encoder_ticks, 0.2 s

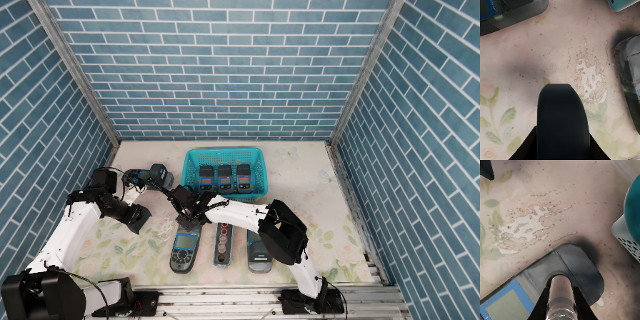R joints 60 119 93 -37 5 9, 263 126 81, 29 36 -89, 76 -65 0, 23. L joints 7 71 56 -57 11 30, 258 304 131, 31 -15 -94, -42 -91 0, 41. Camera -131 -52 890, 64 -2 -76, -2 -100 1
2733,3397,3105,1626,2104,2152,23,2127,2854,2680,1394,2168,2393,41

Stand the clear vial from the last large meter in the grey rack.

2736,3347,3166,1558,2102,2149,15,2127,2854,2680,1394,2168,2393,30
